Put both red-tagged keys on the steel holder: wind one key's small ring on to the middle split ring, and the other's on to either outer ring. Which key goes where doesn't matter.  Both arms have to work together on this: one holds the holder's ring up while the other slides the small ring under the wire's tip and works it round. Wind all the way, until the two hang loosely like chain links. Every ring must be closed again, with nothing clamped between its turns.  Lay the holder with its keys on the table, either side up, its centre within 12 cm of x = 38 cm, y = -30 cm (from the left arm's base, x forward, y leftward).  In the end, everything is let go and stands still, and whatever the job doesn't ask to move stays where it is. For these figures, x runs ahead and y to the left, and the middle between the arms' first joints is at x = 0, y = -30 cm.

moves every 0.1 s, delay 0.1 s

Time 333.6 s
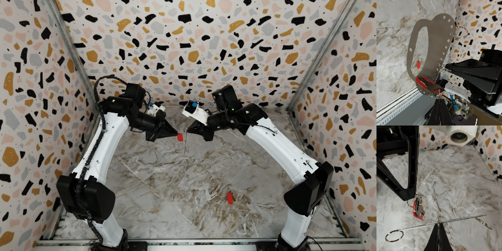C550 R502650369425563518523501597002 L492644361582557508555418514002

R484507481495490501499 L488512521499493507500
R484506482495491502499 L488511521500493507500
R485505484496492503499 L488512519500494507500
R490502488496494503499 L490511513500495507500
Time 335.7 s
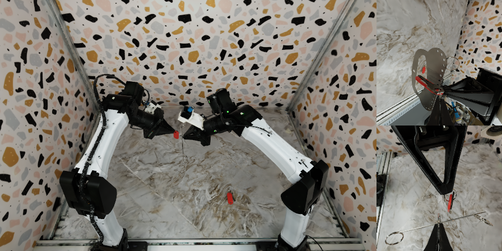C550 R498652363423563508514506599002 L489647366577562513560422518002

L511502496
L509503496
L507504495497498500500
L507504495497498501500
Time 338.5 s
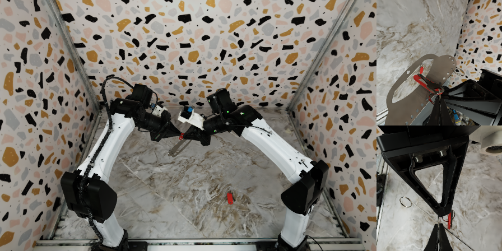C550 R498652364423563508515505599002 L494649365577562513560422519002

L500498497
L500498497
L500498497
L500499496
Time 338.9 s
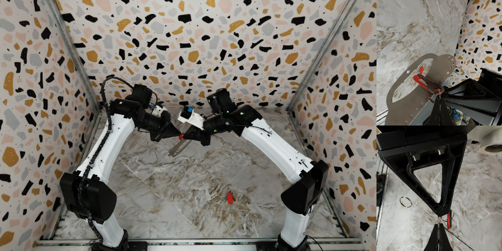C550 R498652364423563508515505599002 L494649364577562513560422519002

L500499496
L500499497
L501498498
L501498498
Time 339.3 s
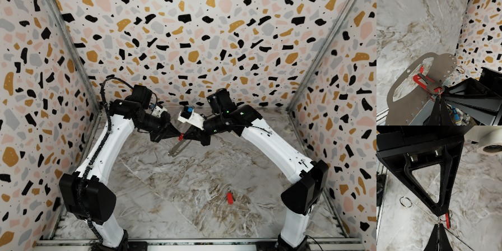C550 R498652364423563508515505599002 L494649364577562513560422519002

L501498498
L500498498
L500498498
L500499498
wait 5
L500500498
L500499498
L500499497
L499500498
L499500498
L499501498
L499501498
L498502498
L498502499
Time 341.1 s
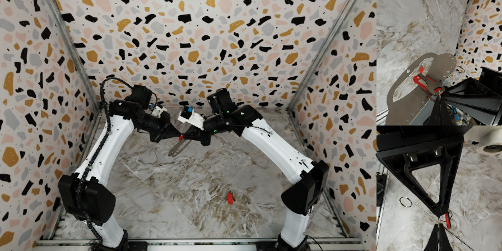C550 R498652363422563507514506599002 L494649363577562514560422519002

L498502499
L498502500
L498502500
L497502500
L497502500
L498502500
L499502499
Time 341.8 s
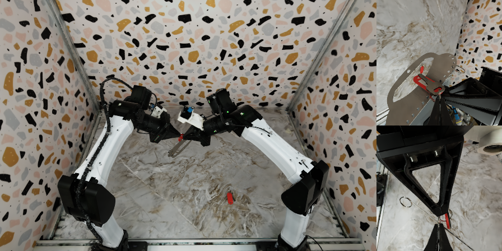C550 R497652363423563507514506599002 L494649363577562513560422518002

hold
hold
hold
hold
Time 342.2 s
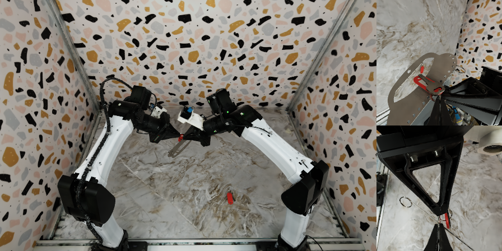C550 R497652363423563507514506599002 L494649363577562513560422518002

hold
L499502500
L499502500
L499502500
L499503500
L499503500
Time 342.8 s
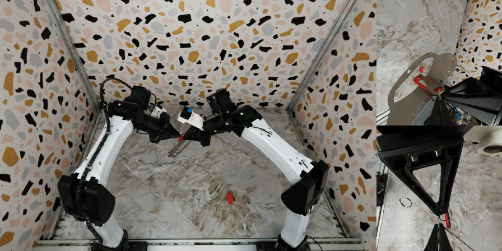C550 R497652363423563507514506599002 L494649363578562513559421518002

L498503500
L498503500
L498503500
L497504500
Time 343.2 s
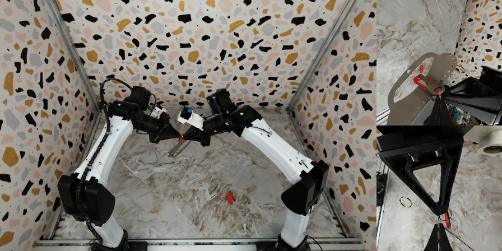C550 R497652363423563507514506599002 L494649363578561513559421518002

L497504500
L497504500
L497503500
L497503500
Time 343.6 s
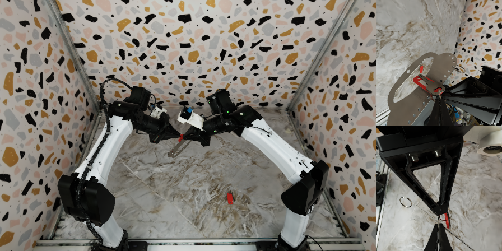C550 R497652363423563507514506599002 L494650363579560513558421517002

L497503500
L498503500
L498503500
L498503500
L497503500
L497504501
L497504501
L497504501
L497504501
L497505501
L497505501
L496505501
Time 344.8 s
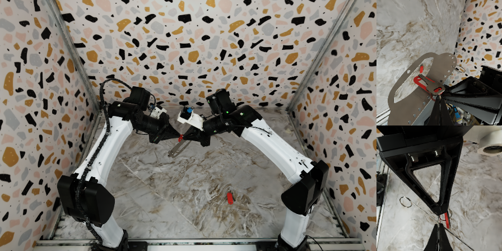C550 R497652363423563507514506599002 L494650363579560513558420517002

L496506501
L496506501
L496506501
L496506501
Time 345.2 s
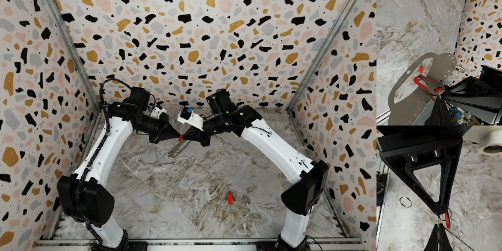C550 R497652363423563507514506599002 L494650363579560513558420516002

L496506501
L496506501
L496506501
L496506501
L496506501
L496506501
L496506501
L495505501
L495505501
L494505501
L494505501498498502500
L494504501498498502500
L494504501498498502500
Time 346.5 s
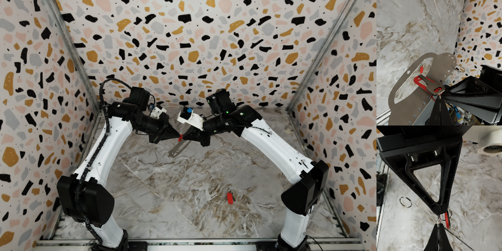C550 R497652363422563507513506599002 L493649363579560513558420515002

L493504501498498502500
L494504500498498502500
L494504500498498502500
L494504500498498502500
L494504500498498502500
L494504501498498502500
L494505500498498502500
L494505501498498502500
L494505500498498502500
L495505501498498502500
L495505501498498502500
L494505501497498497500
L494505501496499492500
L495505501496499488500
R502500502 L496505502496498486500
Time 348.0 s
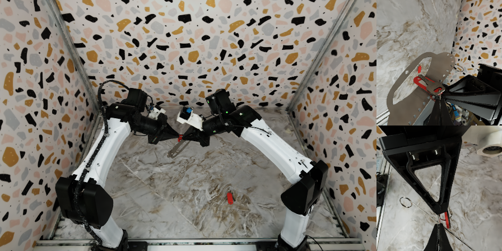C550 R496652362422563506513506599002 L493650362583554512552416516002

R503499503 L497504502496498485500
R503498503 L497503503495498485500
R504497504 L498503503495498484500
R504497504 L499503504495499484500
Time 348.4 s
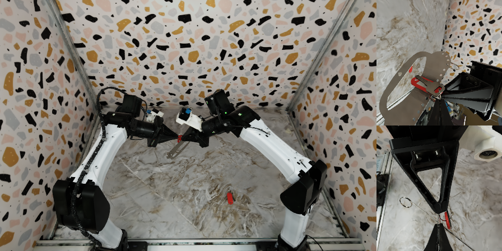C550 R496653362422563505512507599002 L492650362591541512538409517002

R504497504 L499502504495499488500
R505495505 L499500505496499493500
R505495505 L499500504497499496500
R505495505 L499501504498499498500
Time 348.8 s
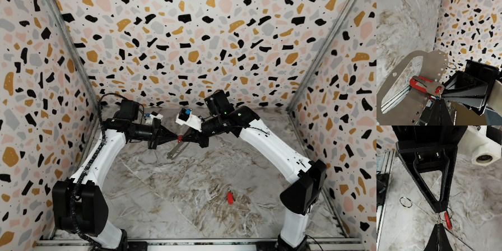C550 R496653362423563505512507599002 L492651362594534512531407520002

R504495504 L499501504498499498500
R504495504 L499501504
R504495504 L499501503
R504495504 L499501503
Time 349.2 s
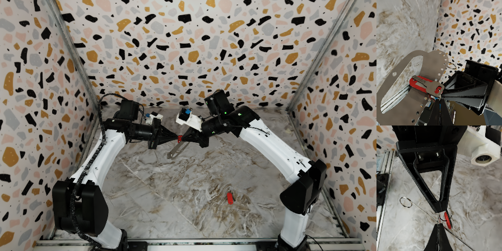C550 R496653362423563505512507599002 L492651362594533512530407521002

R504495503 L498500503
R504495503 L498500503
R504495503 L497500503
R504495503 L497499504
R504495503 L496499504
R504495503 L496498504
R504495503 L496498504
R504495503 L495498505
R504495503 L495497505
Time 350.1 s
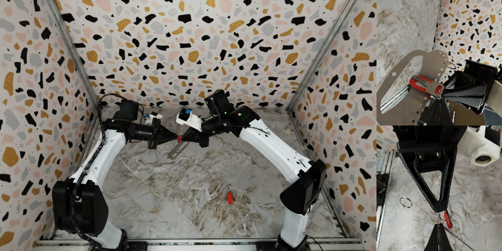C550 R496653362422563505512507599002 L492651362594533512530407521002

R504495503 L495497505
R505496503 L495498506
R505497503 L495498506
R505497503 L495498506
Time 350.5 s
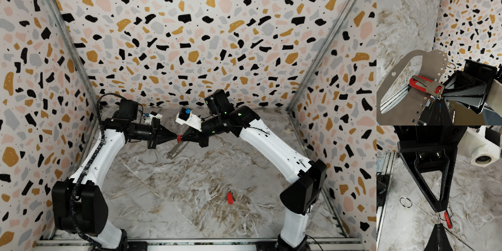C550 R496652362422562505511507599002 L491650362594533512530407521002

R506498503501503499499 L495499506
R506498503501503498499 L496499506
R506498503501503498499 L496500506
R506498503501503498499 L496500506
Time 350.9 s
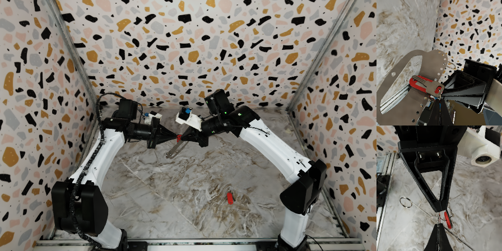C550 R495652362421561505511506599002 L491650362594533512530407521002

R506498503501503498499 L496500506
R506499503501503498499 L496500506
R507498503501503498499 L497500506
R507499503501503498499 L498500506
R507498503501503498499 L500500506
R507499503500503498499 L502500506
R507498503501503498499 L503500506
R507498503501503498499 L504500506
R507499503501503498499 L506500506
R506499503500503498499 L506500505
R506499502500503498499 L505501505
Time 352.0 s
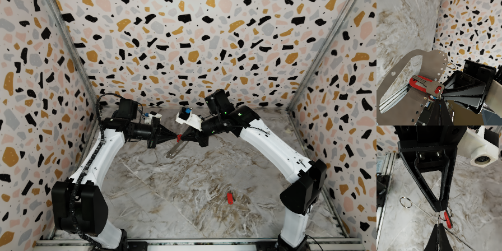C550 R496652362421561505511506599002 L491650362594533512530407522002

R505498501 L504500504
R505498501 L504500503
R505498500 L504500503
R505498500 L504500503
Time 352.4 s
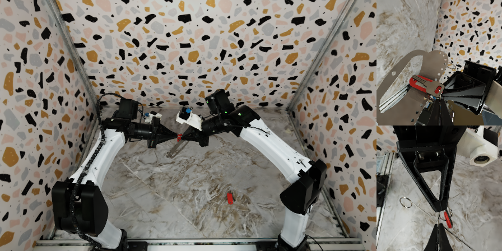C550 R496652363422562506512506599002 L491650363593533513530407522002

R505498500 L504500503
R505498500 L504500503
R504498500 L504500502
R505498500 L504500502
R505498500 L504500502
R505498500 L504500502
R504498500 L504500502
R504498500 L504500502
R504498500 L504500502
R504498500 L504500502
R504498500 L504500502
R504498500 L504500502
R504498500 L504500502
R504498500 L504500502
R504498500 L504500502
R504498500 L504500502
R504498500 L504500502
R504498500 L504500503
R504498500 L503499503
R504498500 L503499504
R504498500 L503499504
R504498499 L503499505
R504498500 L503499506
R504498500 L502498506
R504498500 L502498507
R504498499 L502498507
R504498499 L502498506
R504498499 L502498506
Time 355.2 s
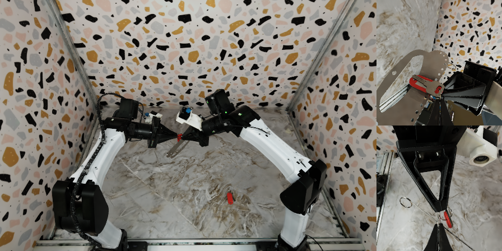C550 R496652363422562506512505599002 L492650363593533513530407523002

R504498499 L502498506
R504498499 L502497506
R504498499 L502498506
R504497499 L502498506
R504498499 L502498506
R504497499 L501497506
R504497499 L501497506
R504497499 L501497506
R504498499 L501497506
R504498499 L501497506
R504497499 L500496506
R504498499 L500496506
R504498499 L500496506
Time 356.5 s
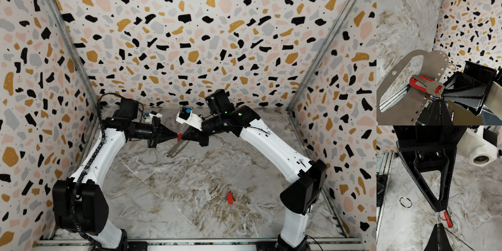C550 R496652363422562506512505599002 L492650363593534512530408523002

R504498499 L500496506
R504498499 L499496506
R504498499 L499495506
R504498499 L499495506
R504498499 L499495506
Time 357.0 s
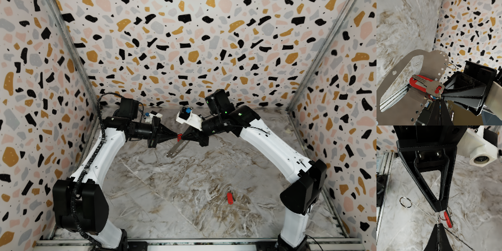C550 R496652363422562506512506599002 L492650363593534512531408523002

R504498499 L499495506
R504498499 L499495506
R504498499 L499495506
R504498499 L499495506
R504498499 L499495506
R504498499 L499495506
R504498499 L499495506
R504498499 L499495507506503497500
R504498499 L499496507510505497500
R504498499 L499496507514507496500
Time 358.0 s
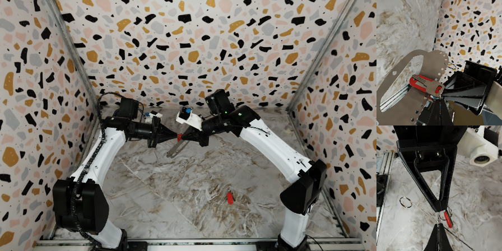C550 R496652363422562506512506599002 L492650363594533512531407520002

R504498499 L500496507516508496500
R504498499 L500496507517508496500
R504497499 L500496507517508496500
R504498499 L499496507517508496500
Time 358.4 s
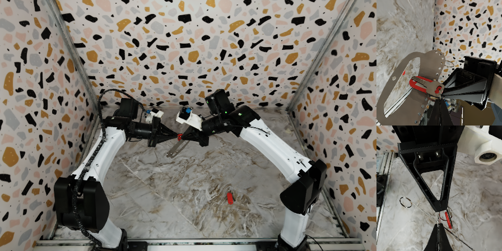C550 R496652363422562506512505599002 L492650363595530509530405505002

R504498499 L500496507518509496500
R504497499 L500496507518509496500
R504497498 L500496507518509495500
R503497498 L499496506518509495500
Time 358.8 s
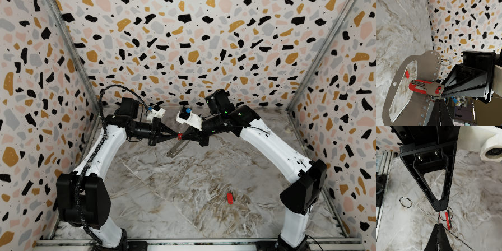C550 R496652363422562507513505599002 L492650364596528506528405489002

R503497498 L499497506518509495500
R503497497 L499497506514506496500
R501496496 L501497505509504496500
R493495486498496502499 L504494505508504496500
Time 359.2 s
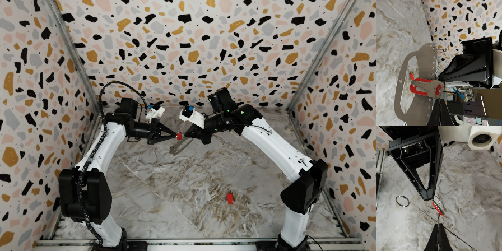C550 R501652369424564514520502598002 L490651364596527504527406479002

R489498479497494501499 L505492506508504496500
R490500481496494501499 L505492507508503496500
R494502486496496501499 L505491508507503495500
R498503492496497500499 L504490508507502495500
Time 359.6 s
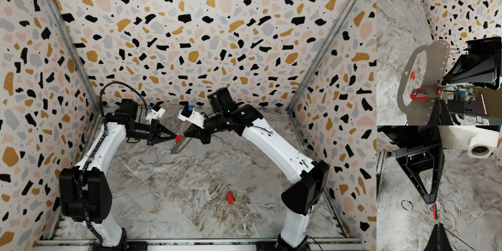C550 R498651365423563511516503599002 L490652364596527504527406478002

R500504495497498500499 L503489507507502496500
R501504496 L503489504506502496500
R501504498 L502491502504502497500
R501504499 L501496500
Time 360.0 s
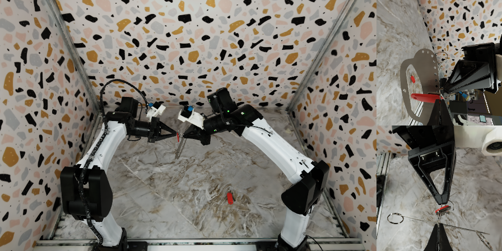C550 R498651364422562509515505599002 L491649366597524504524407472002

R501504500
R501504501
R501503501
R501503501
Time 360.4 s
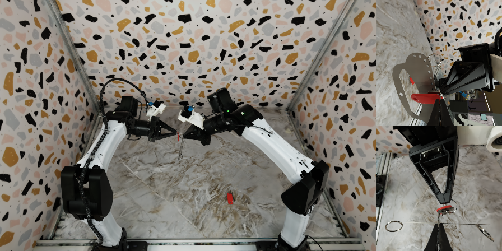C550 R498651364422562508515505599002 L491649366597523503523407471002

R500503501
R500503501
R500503501
R500503501
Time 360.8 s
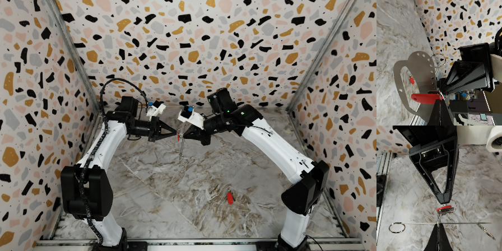C550 R498651364422562508515505599002 L491649365597523503523407472002

R500503501
R500503501
R500502501
hold
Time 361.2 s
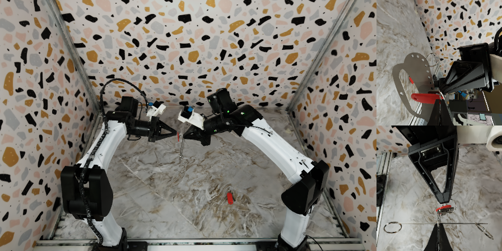C550 R498652363423563508515505599002 L491649365597523503523407472002

hold
hold
hold
hold
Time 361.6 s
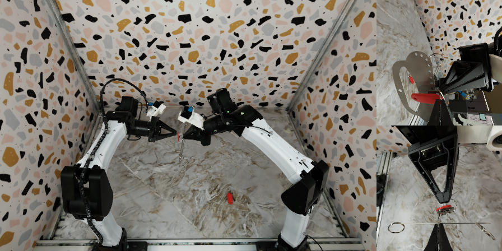C550 R498652363423563508514505599002 L491649365597523503523407472002

hold
hold
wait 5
R503502501500499499499 L503502500492495502500
R505504501500498498499 L505504500484491504500
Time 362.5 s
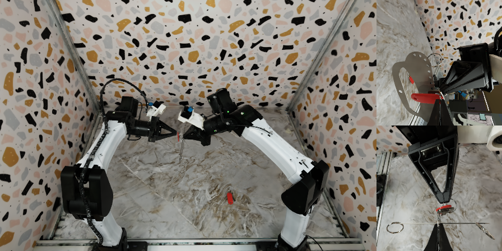C550 R498652363423563508514505599002 L491649366597523503523406473002

R507505500500497497499 L507506499478487506500
R508507500499497496499 L507504498475485507500
R508507499498496496499 L507503499474484507500
R507507499498495496499 L506504501472483507500
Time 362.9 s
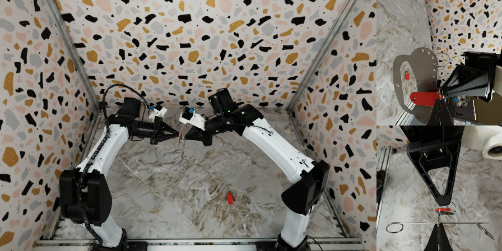C550 R500653364424565507512503599002 L494650365595529507529404497002

R507507499498495496499 L506508501471482506500
R507509498497495496499 L506509500470482506500
R507509497497495496499 L506509500470482506500
R507508497497494497499 L507507500471483506500
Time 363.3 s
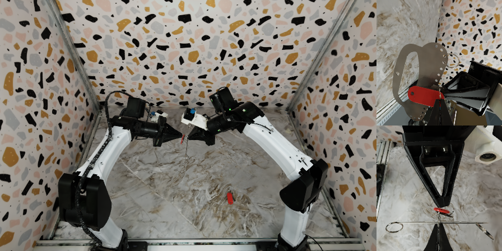C550 R503654364427568505509502600002 L497653365592537510533410528002

R507508497497494497499 L507506500471483506500
R507507497497494497499 L507505500470483505500
R506507497497494497499 L507504500470483505500
R506507497497494497499 L507506500469484505500
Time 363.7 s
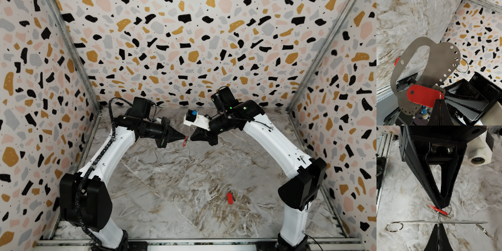C550 R505656364429570502505502600002 L500654365589544512531422555002

R503506497497495498499 L505506500476488504500
R501505497497497499499 L503507500483492502500
R498504496497497500499 L500505499490494502500
R498502497497498500499 L500504499494496501500
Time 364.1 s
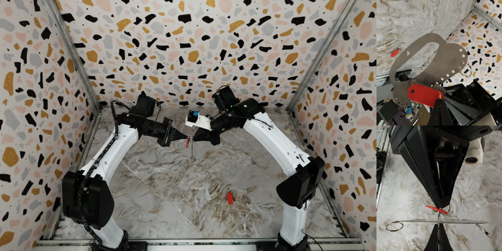C550 R507657365431572501503502600002 L501655365587548511528434569002

R498502497496498500499 L500503499496497501500
R498502497496499500499 L500503499497497501500
R498502497497499500499 L500503499497498501500
R499501497 L500502499
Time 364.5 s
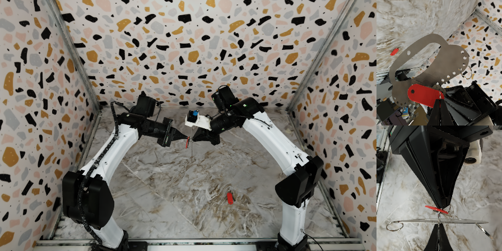C550 R507657364431572499502504600002 L501655365586549512527436572002

L500501498
hold
hold
hold
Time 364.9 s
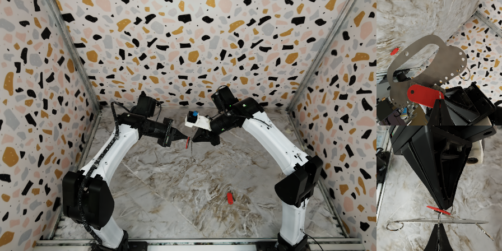C550 R507658364431572497501505600002 L501656365586549512526437573002

hold
hold
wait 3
L498497501501500504500
L497495502500500508500
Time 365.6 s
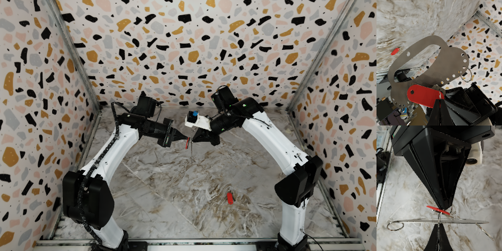C550 R507658364431572497501505600002 L501656364586550511527438574002

L496492505501500512500
L496491508502500513500
L496500507500500511500
L496508504499500508500
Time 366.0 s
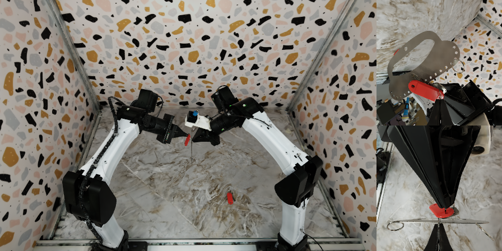C550 R507658364431572497501505600002 L501651365581557512532439573002

L496509504499500505500
L498506505500500503500
L499505506
L499504507
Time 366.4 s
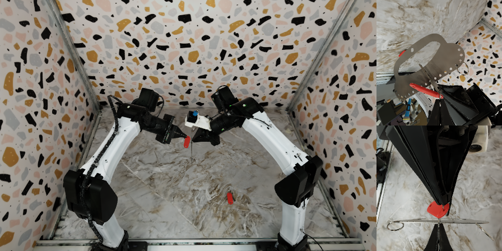C550 R507658364431572497501505600002 L500653364579560511534442574002

L500502506
L500500505
L499498503
L499498501
